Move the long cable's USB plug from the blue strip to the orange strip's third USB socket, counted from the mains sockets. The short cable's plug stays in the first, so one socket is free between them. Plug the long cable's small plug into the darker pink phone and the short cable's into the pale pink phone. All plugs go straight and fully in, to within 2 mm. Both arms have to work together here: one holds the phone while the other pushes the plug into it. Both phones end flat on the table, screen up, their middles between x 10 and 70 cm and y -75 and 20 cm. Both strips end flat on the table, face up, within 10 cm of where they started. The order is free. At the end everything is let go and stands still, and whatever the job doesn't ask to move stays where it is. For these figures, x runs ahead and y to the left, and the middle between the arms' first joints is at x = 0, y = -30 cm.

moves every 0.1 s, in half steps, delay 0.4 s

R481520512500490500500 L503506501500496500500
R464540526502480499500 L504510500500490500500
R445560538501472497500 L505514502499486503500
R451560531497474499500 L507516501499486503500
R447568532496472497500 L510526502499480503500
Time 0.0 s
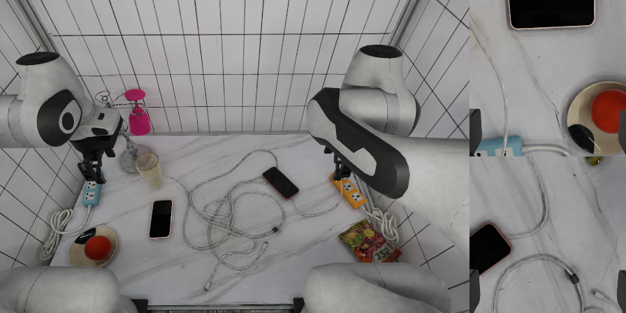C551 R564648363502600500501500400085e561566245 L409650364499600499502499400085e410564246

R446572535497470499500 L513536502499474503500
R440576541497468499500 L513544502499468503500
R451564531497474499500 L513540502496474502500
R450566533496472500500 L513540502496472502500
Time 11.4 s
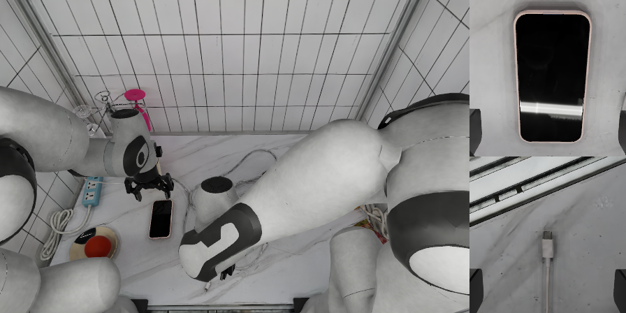C551 R477704311488595472408500539077e552558292 L429697367501598483600500507085e417557291

R496546493504500498477e461516546 L504564500
R495546494504500498486e479524585 L503562501
R495544494502500499495e500534615 L503560501
R494540489e517542636 L503556501
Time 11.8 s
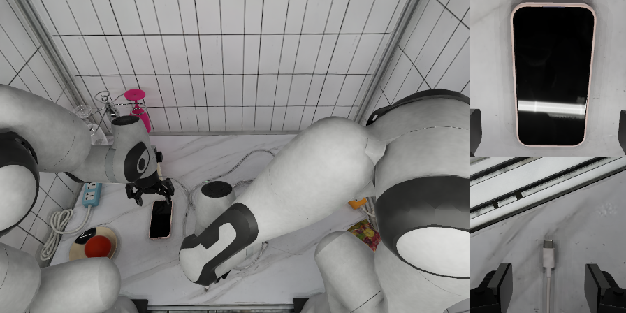C551 R477707309488595471408500539042e550559296 L429703365502598482600499507085e416558294

R494534480494506501500e528546639 L504550503
R492528477490508503500 L502544504
R489518483488510504500 L503540505
R486514491492508502500 L503538505
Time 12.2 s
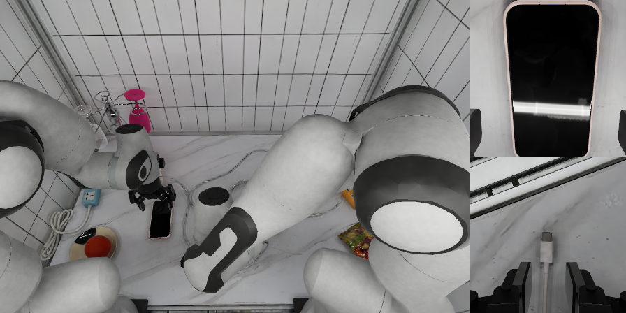C551 R477712310490597476407499536023e548561303 L430709364502598482600499506085e415559301

R485510497495506503500 L504538503
R480506501498506501500 L505534504
R478502505498506501500 L506530503
R479498507498506501500 L506524503
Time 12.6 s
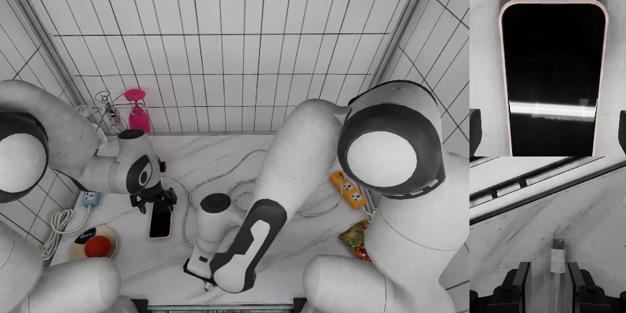C551 R478717308490596474407500537023e551566319 L429713364502598481600499506085e413560305

R481496510 L505518506
R484496513 L505516506
R488496515 L505516506
R489496517504504498500 L505516506
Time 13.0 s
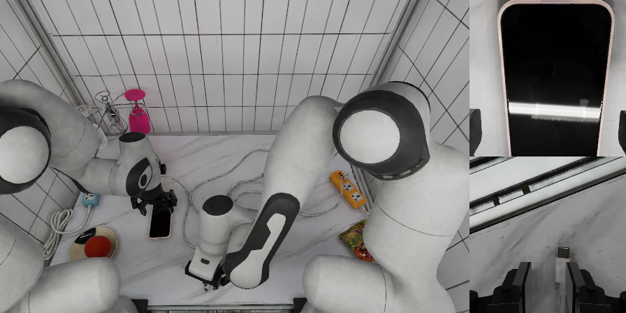C551 R478719306489595472407500537023e554571327 L429716363502598481600499506085e412561308

R490496516 L505514504
R497498511 L505512502
R500500504 L503506501
hold
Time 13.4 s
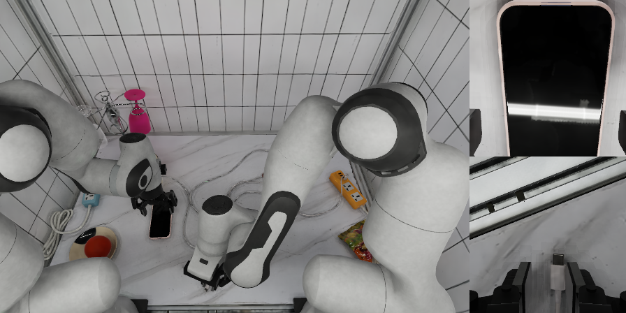C551 R477719305488595471407500538023e555572329 L429716364502598482600500507085e412561309

hold
L499496503
L499496503
L499496503
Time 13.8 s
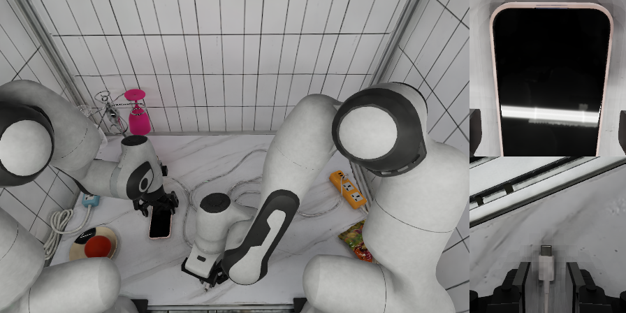C551 R476718308488595472408500539023e555572329 L430718364502598483600500507085e411562311

L499496503
L499496503
L499496503
hold
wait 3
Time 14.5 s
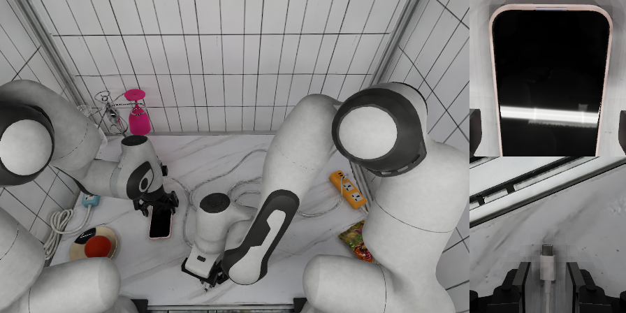C551 R476719308488595472408500539023e555572329 L430718364502598483600499507085e411562311

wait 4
R501504502 L498504496
R501510502 L498510496
R501512502 L499516498
R498516501 L501522497
R495514498e521540552 L504528498
R492512497494502501500 L505532497
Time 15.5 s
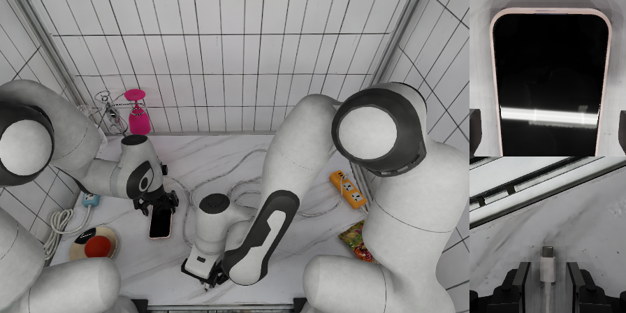C551 R476719307488596473408500538023e555572329 L430718365502599483600500507085e411562311

R490508498492502502500 L509536500
R490508503494502501500e528540549 L511536503
R491506505494502501500e532542549 L512532505
R492506506494504501500 L512526505
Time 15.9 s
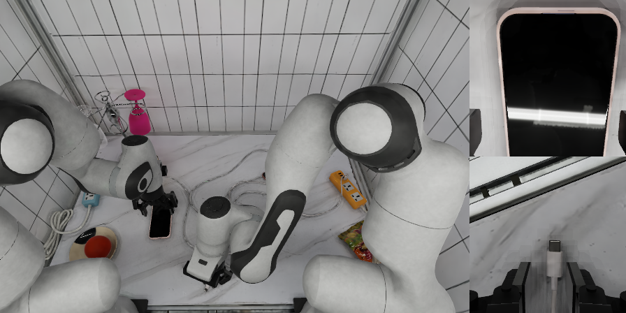C551 R477720307489596475407500538023e555574331 L429719364500599483600501506085e411562312

R493506508492506502500 L511520508
R494504510493506504500e544546549 L511516508
R497506511495506503500e549550551 L511516508
R497504511493508504500 L510516506
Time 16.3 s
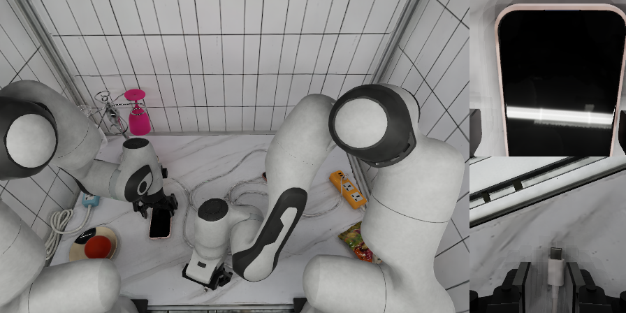C551 R477721306491596475407500536023e557577335 L429721363500598482600501506085e411563314

R493502508491508505500 L509514504
R493502508491506505500e556556550 L506512503
R500500500500500500500 L500500500
L500500500
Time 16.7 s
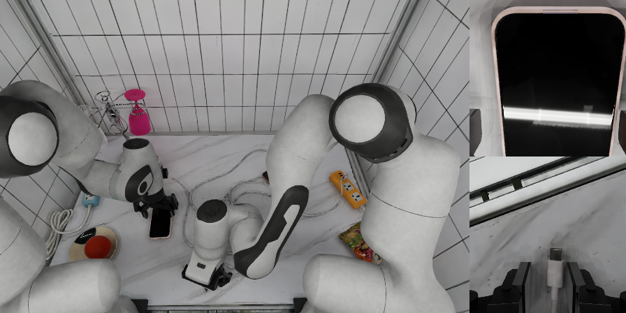C551 R477722306491597476407500536023e558579338 L429722364500598483600501506085e410564316

hold
L497496499
R501502502496504500500 L497496499
R501506502495504503500e501506506 L497496499
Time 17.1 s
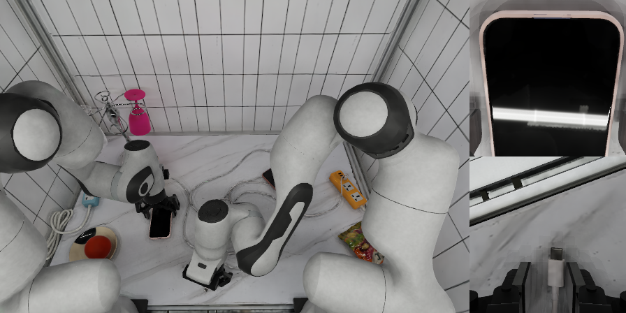C551 R477722306491597476406500535023e562582341 L430724364502598482600500507085e410565318

R500506500e500504504 L497496499
R500506500 L497496499
R500506500 L497496499
R500506500 L497496499
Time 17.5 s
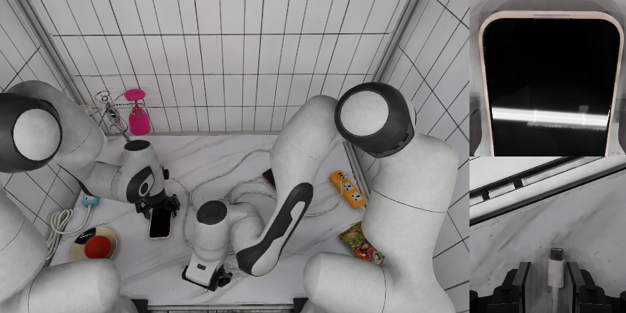C551 R477722306491597477406500535023e562583342 L430724364502598482600500507085e410565318

R500506500 L497496499
R500506500 L497496499
R500506500 L497496499
R500506500 L497496499
R500506500 L497496499
R500506500 L497496499
R500506500 L499496498
R500506500 L499496498
R500506500
R500506500
R500506500 L500500496
R500506500 L500500496
R500506500
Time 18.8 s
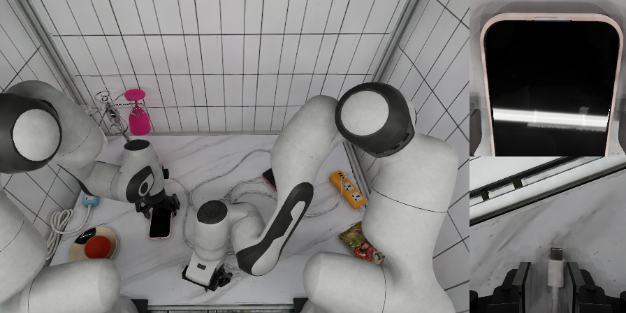C551 R477722306491597477406500535023e562583342 L430723365502599483600500507085e410565318

R500506500
R500506500
R500506500
R497500504
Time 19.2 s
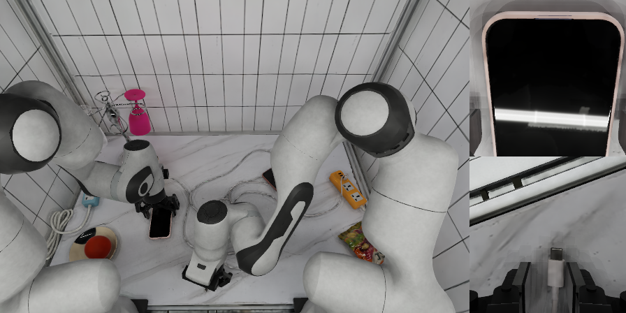C551 R477722306491597477406500535023e563584343 L430723364501599483600500507085e410565317

R494496505
R493494508e531526520
R493492508e539534527
R492492506
R491494505495504503500
R493496504e540542529
R493496504e538542530
R491496505
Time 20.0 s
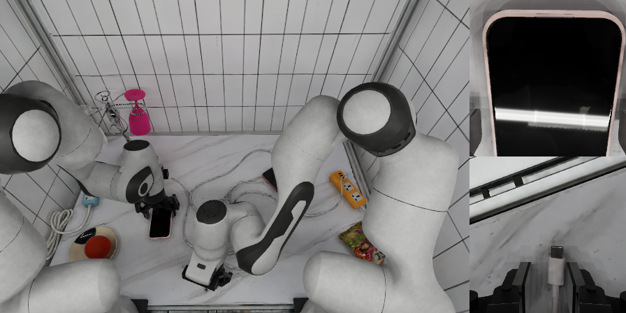C551 R477722307492597477406500535023e564585344 L430723364501599483600500507085e410565317

R492498502
R496502502e531540524
Re527538522
hold
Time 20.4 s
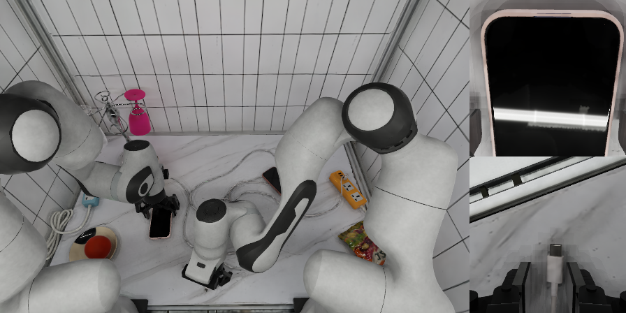C551 R477722307492597476407501536023e568589347 L430723364502599483600500507085e410565317

R499502498
R499504498e517530516
R502504499e516530514
R502504499
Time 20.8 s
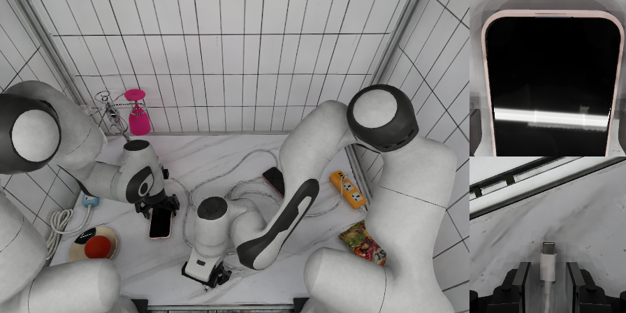C551 R476722308490596475407500537023e572594350 L430723364502598483600500507085e410565317

R502506499
R502506499
R502508499e514530513
R502510499e515534515
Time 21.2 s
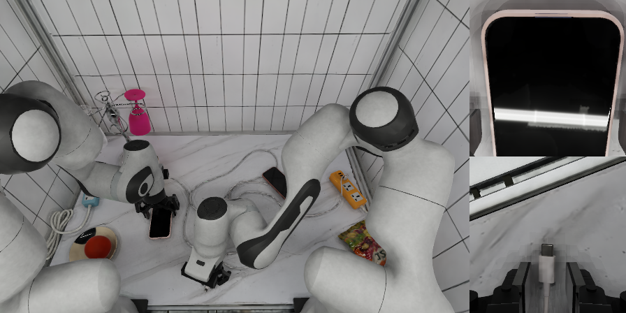C551 R476722308490596475407500537023e575598352 L430723364502598483600500507085e410565317

R502510499
R502510499
R502514499
R502516499e509536513
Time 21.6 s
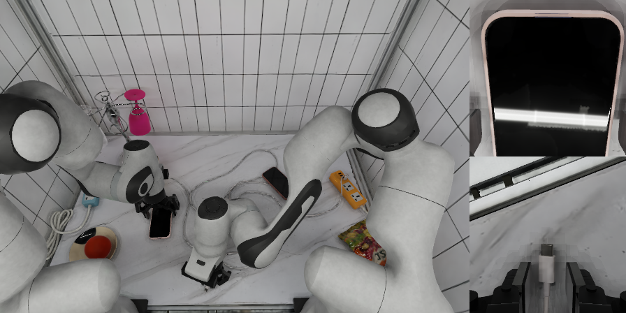C551 R476722308490596475407500537023e577601353 L430723364502598483600500507085e410565317

R502516499e505532513
R502516499
R502516499
R502516499
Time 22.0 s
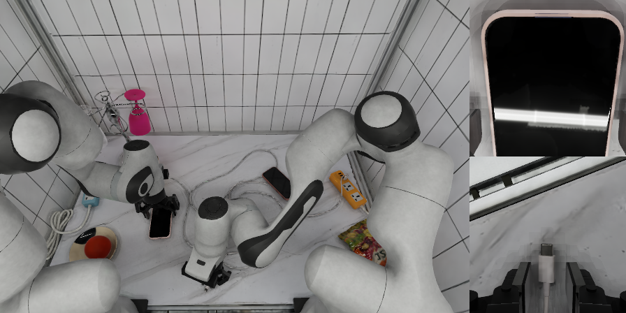C551 R476722308489596475407500537023e579604354 L430723364502598483600500507085e410565317

R502516499
R502516499
R502516499
R502516499
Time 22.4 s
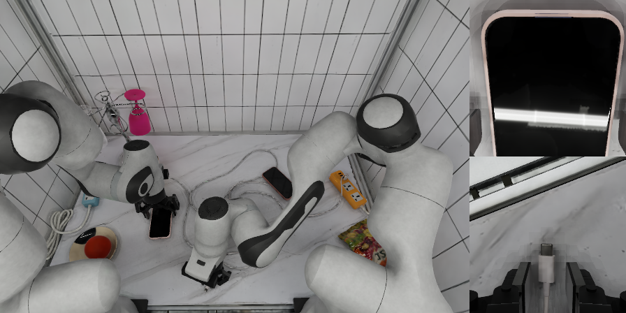C551 R476722308489596475407500538023e581607355 L430723364502598483600500507085e410565317

R502516499502496499477 L500502500500500500460
R502516499502496499477 L500502500500500500460
R500516500502498499481 L500502500500500500460
R495516503500498500489e489516510 L500502500500500500460
R495516503500498500490e489516510 L500504500500500500460
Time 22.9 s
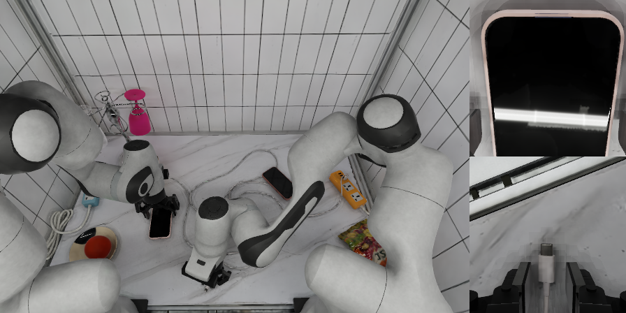C551 R476722308489596475407500538021e582607355 L430723364502598483600500507084e410565317

R495516503500498500490 L500504500500500500460
R495516503 L500504500500500500460
R495516503
R495516503
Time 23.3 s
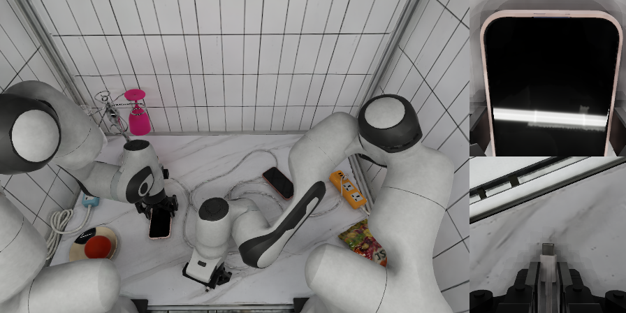C551 R477722307490596475407500538011e582607355 L430723364502599483600500507072e410565317

R495516503
R495516503
R495516503
R495516503
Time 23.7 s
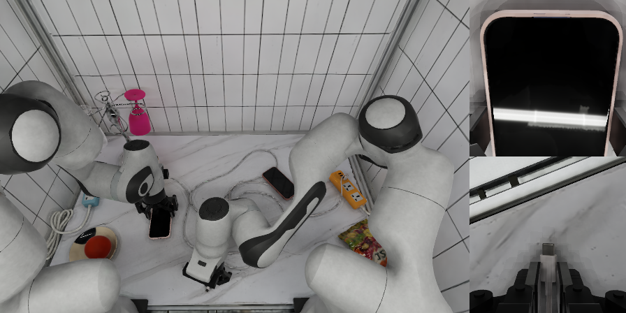C551 R477722307490596475407500538011e583608355 L430723364502599483600500507072e410564317

R495516503
R495516503
R495516503
R495516503
R495516503
R495516503
R494492501 L500490500
R494470501 L500476500
R499448512501506497490 L505452502
R509434518498514496490 L509428504
R519450519497522495490e544474472 L513426507501496502490
R525470514498524492490e539478475 L510434511501492502490
R530488505496526488490 L508448507501490502490
R527496495494522489490 L509460504501488502490
R520498487495514491490 L507470501501490502490
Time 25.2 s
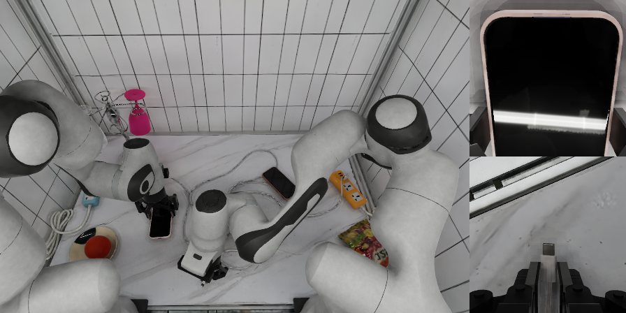C551 R474715310488596476409499542011e586607354 L431721364502598482600499508072e411564315

R517500484496508493490 L507474501501492502490
R515502481497502495490 L506476499
R517502480497500495490 L504478500
R515502481497498495490 L504478500
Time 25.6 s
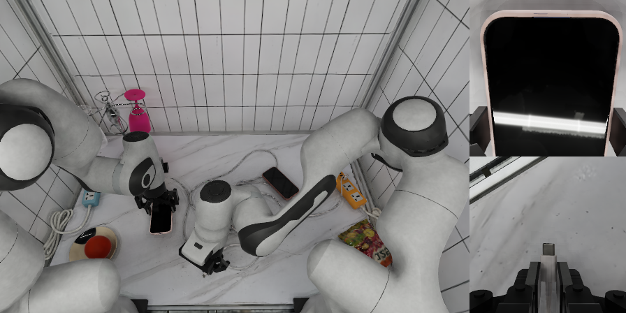C551 R476712315487596477416501554011e591606351 L432716365502598483599500511072e413561310

R515502481497498495490 L503478501
R515502485 L500484500
R511502492 L497490499
R509502500 L496498497
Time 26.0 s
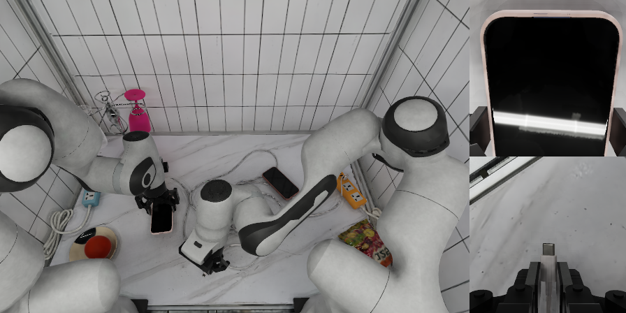C551 R476711315487596477417502556011e591606351 L432716365503598483599500513072e413561309

R505502504 L496504497
R504502507 L497506495
R500500504 L500506496
L501506497
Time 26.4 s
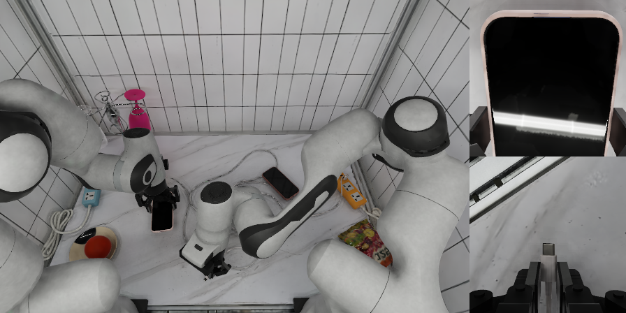C551 R477711312488596475417504555011e591606351 L433712366502599483599500514072e414560306

L503504501
L502502504
R496500497 L502502504
R496500497 L502502504
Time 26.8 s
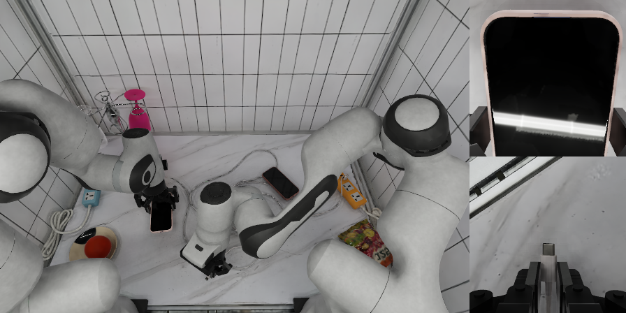C551 R478712313490597476417505555011e591604350 L432712365502598483599501515072e414560305

R496500497 L502502504
R496500497 L502502504
L502502504
L502502504
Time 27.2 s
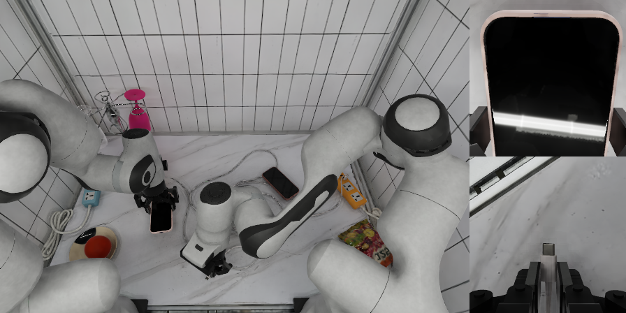C551 R478712313490597476417505555011e591604350 L432713365502598483599501515072e414560305

L502502504
L501502502
L503502501
hold
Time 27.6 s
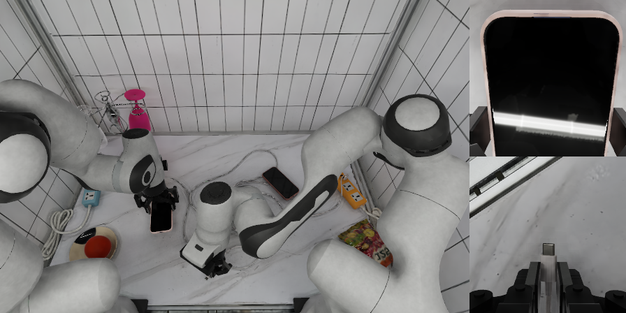C551 R478711313489597476417504555011e591604350 L432713365502598483599501515072e414560305

Re487476493
Re476452484
Re461428473
R505504506e447410464
R504506507505500497490e439400457
R504504507507500496490e434400451
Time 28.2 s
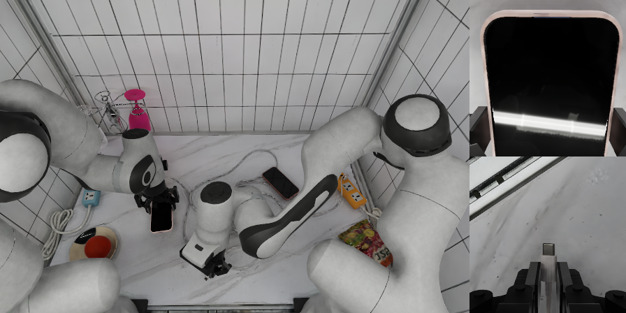C551 R477711312488596475417504555011e590603350 L433713365502599483599500514072e414560306

R503504505505500497490e434406447
R505504504e442420449
R504502503
hold
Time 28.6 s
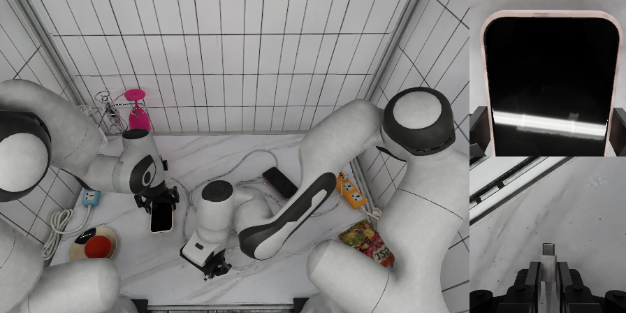C551 R477711312488596474417504555011e585594346 L433713365502599483599500514072e414560306

R500500496
R495498491493500504490
R494496489493500504490
R494496489493500504490
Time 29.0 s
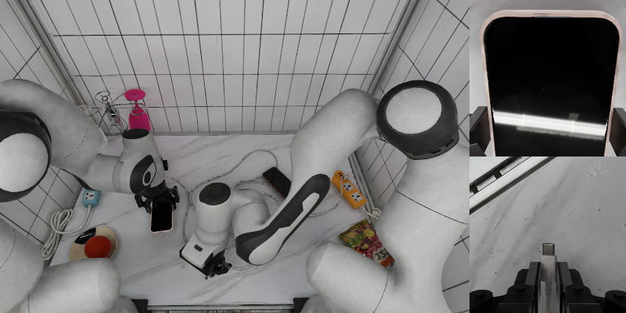C551 R478712313490597477417504555011e577582339 L433713365502599483599500514072e414560306

R493496490495500503490
R494496492
R497498495
hold
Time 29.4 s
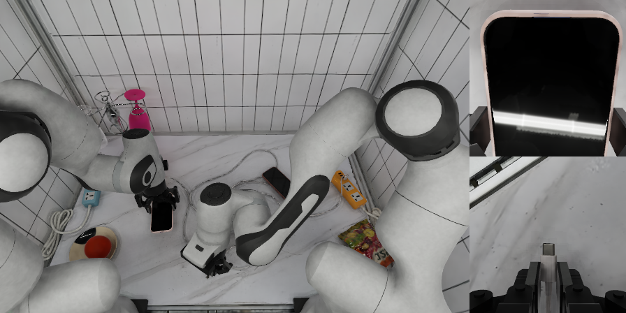C551 R479712314490597478417504555011e575580338 L433713365502599483599500514072e414560306

hold
R503500505
R503500505
R503500505
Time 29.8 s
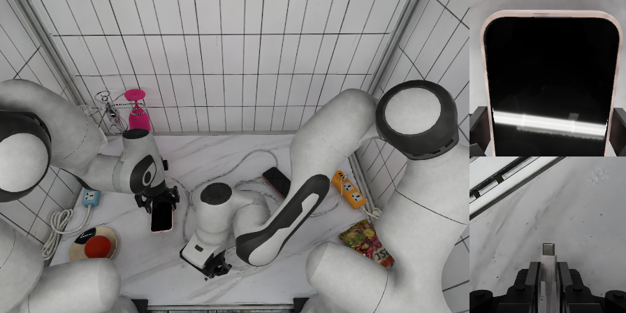C551 R478712312489596476417504555011e576581339 L433713365502599483599500514072e414560306

R502500504
hold
hold
hold
